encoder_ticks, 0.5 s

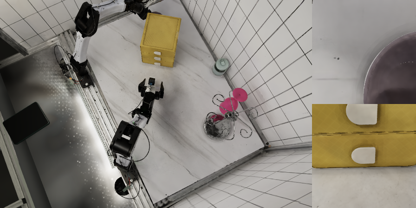R joints 39 106 42 42 -11 -4, 342 25 98, 57 73 -36, 79 -62 -1, 92. L joints 16 121 95 -33 4 6, 511 439 92, 51 8 -86, 15 -99 0, 51. Camera 163 -364 1391, 10 20 -97, 89 -45 0
2490,3249,2521,2525,1922,1999,92,2225,3424,3127,1673,2089,2116,51

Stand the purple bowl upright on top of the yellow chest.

2490,3249,2521,2525,1922,1999,92,2222,3492,3124,1776,2091,2113,12
